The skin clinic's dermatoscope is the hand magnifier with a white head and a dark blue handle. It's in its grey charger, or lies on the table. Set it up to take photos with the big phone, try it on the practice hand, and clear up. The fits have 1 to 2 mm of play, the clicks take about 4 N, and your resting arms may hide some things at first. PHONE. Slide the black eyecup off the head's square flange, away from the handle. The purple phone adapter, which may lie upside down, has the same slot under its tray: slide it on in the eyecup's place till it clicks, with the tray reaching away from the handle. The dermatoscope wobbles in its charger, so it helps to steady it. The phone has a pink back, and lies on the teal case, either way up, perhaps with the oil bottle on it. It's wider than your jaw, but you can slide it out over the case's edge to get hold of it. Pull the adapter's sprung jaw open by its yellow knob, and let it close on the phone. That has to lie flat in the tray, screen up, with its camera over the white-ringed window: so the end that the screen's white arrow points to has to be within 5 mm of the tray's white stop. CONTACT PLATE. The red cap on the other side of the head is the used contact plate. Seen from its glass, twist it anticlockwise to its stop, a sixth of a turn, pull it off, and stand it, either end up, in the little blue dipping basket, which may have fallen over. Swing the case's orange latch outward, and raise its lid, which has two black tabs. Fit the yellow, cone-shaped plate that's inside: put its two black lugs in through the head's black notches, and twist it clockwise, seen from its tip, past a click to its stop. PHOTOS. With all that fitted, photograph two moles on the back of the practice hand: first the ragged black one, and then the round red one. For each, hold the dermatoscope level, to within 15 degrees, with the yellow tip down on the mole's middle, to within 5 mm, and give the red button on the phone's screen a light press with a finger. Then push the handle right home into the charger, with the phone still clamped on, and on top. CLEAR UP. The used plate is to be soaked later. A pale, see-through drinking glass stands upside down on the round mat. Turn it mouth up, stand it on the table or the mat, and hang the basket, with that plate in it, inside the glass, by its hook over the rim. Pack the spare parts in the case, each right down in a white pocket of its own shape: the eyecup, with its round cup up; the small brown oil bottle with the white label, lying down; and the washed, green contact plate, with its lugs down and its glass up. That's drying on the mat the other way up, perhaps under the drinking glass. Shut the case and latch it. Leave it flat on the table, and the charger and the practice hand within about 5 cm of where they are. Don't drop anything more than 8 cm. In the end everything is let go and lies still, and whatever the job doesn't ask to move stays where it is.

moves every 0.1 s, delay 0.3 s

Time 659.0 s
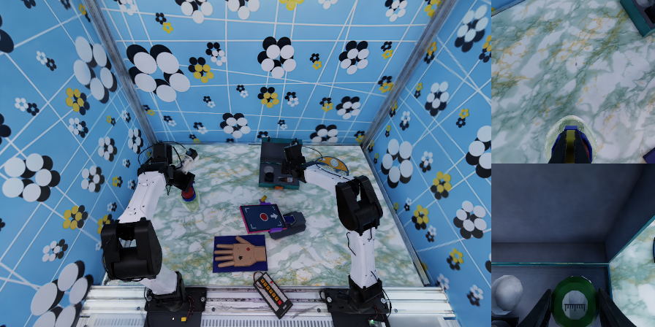C551 R550705418504572570600502493045 L444682379531582548586497449008

R501512500 L501518503
R501511499 L501515501
R501509499 L500514501
R500508499 L501513502
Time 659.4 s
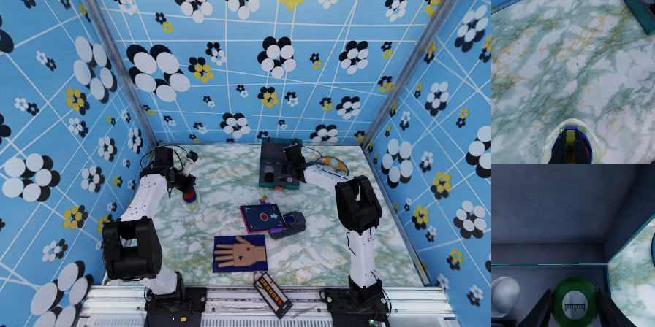C551 R550706418505571570600501492045 L444685380531581549586498449008

R500510498 L501515501
R501513498 L501513501
R501515497 L500511500
R501515497 L500508500
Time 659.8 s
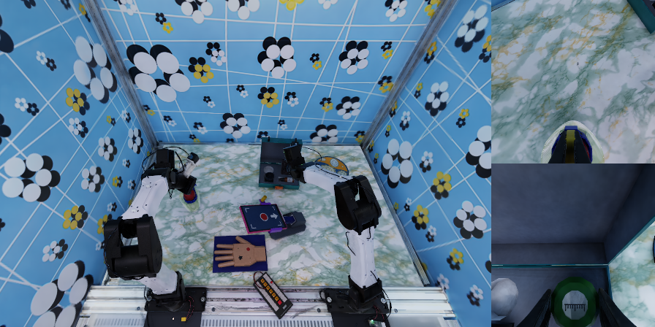C551 R550706419505571570600501492045 L445688380531581550586499449008

R501514496 L500507500
R502513495 L500507499
R502512495 L500507499
R502512495 L500506499
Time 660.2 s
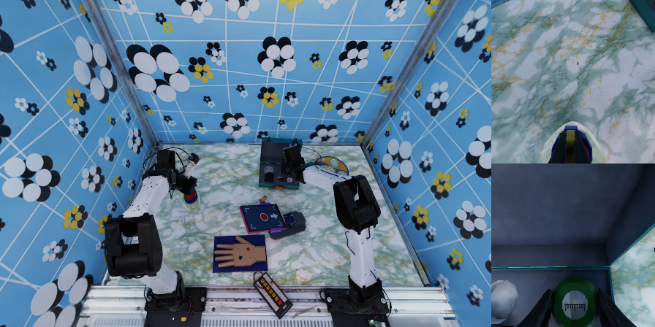C551 R550707419505571571600501492045 L445689381531581549586498449008

R502512495 L500503500
R502510495
R501506497
hold
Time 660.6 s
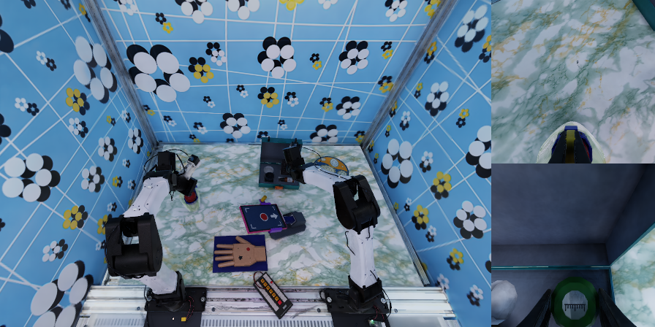C551 R550708419505571570600501492045 L445691380531581550586498449008

hold
hold
R500500500 L500501500
R499501500 L501503501
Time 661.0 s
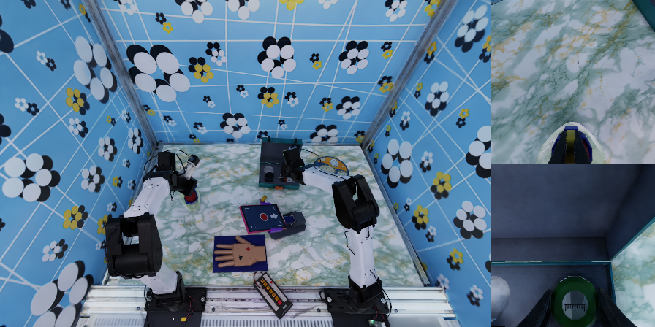C551 R551710418506572569600500491045 L445691381531581550586498449008

L501505501
L501507501
R500502500 L500508501
R500504500 L500509501
R500505500 L500509501
R500506500 L500509501
R500505500 L500507501
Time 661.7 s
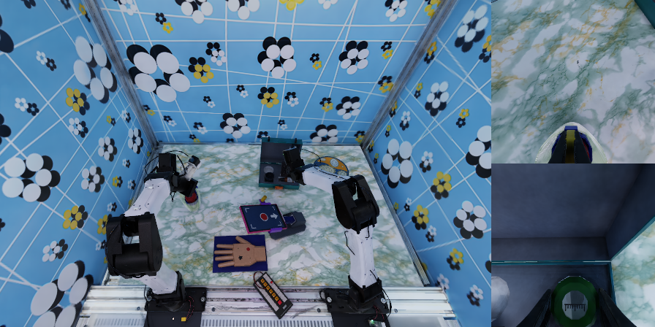C551 R551710418506572569600500491045 L445692381531581550586498449008

R500503500 L500504501
L500502501
hold
hold
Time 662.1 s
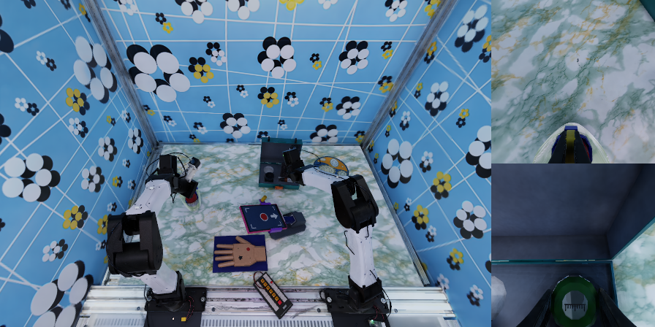C551 R551711418506572569600500491045 L445695381531581550586498449008

hold
hold
hold
hold
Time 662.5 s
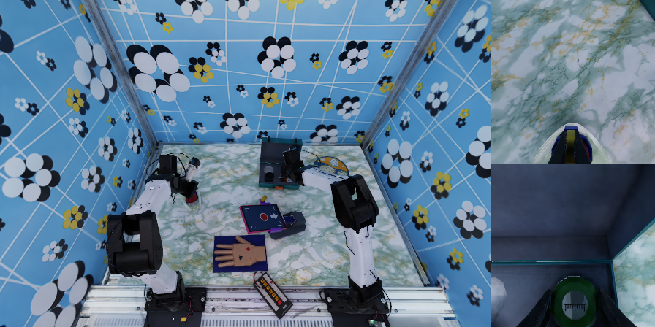C551 R551711418506572569600500491045 L445695381531581550586498449008

hold
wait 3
R500501499500500500514 L499501500500500501527
R500501499500500500514 L499501500500500501527
R500501499500500500513 L499501500500500501520
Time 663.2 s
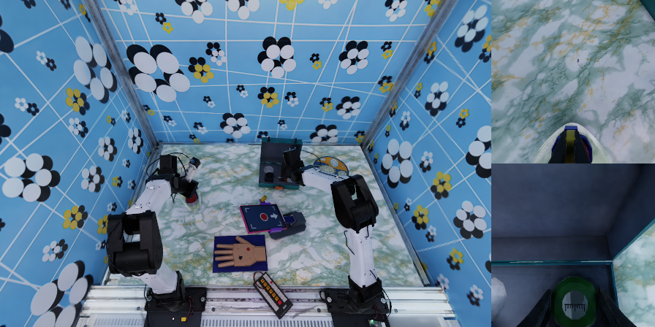C551 R551711418506572570600500491045 L445695381531581550586498449008

hold
R499497502
R499496502
R499496502
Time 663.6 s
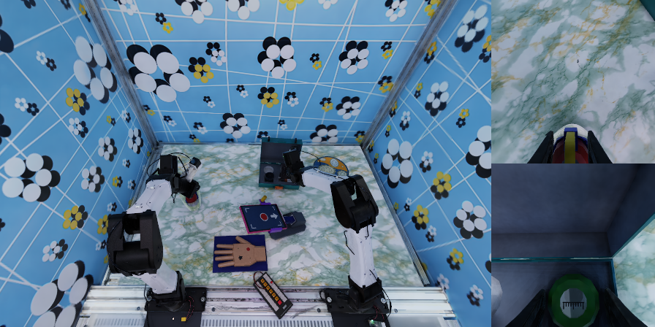C551 R551713418506572569600500491058 L445695381531581550586498449033

R499497502
R499489500 L496486493
R499482498 L493472488
R499475496 L491460483
R499465494 L489439485
R498453492 L488425487
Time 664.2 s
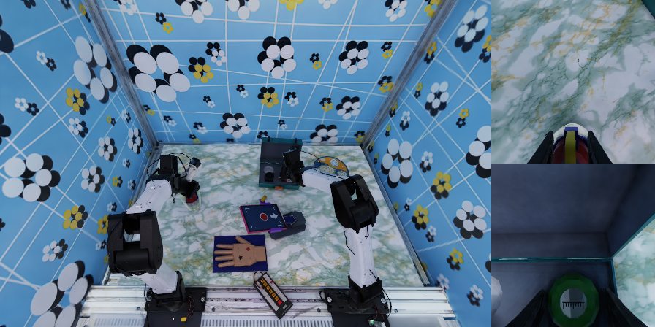C551 R551713418506572569600500491058 L445695380531581549586498449033

R497452495503500501500 L488438485
R496457498504499502500 L490459480
R495468499503499501500 L493480476497503498500
R496478498 L495486479497503497500
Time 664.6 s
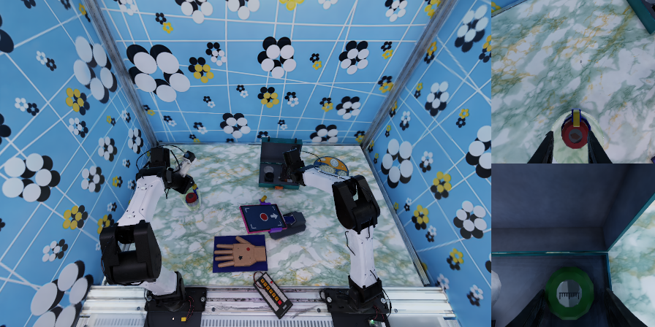C551 R552712416507574567600499491058 L442683378529581551587500450033

R496480498 L497482485500503498500
R495478500 L498478489502503498500
R495479500503499501500 L498475491503503498500
R496482501503499501500 L498475491504502498500
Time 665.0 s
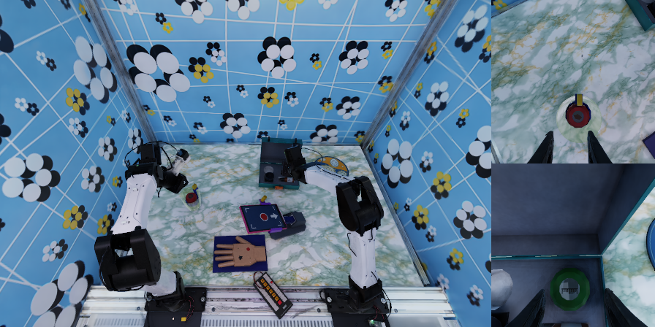C551 R552706416507574567600499491058 L437676373528583548587499451033

R498489501 L498476491504502498500
R501498500 L500478492503502498500
R501503499 L501481494503502498500
R501504499 L502482496503502498500
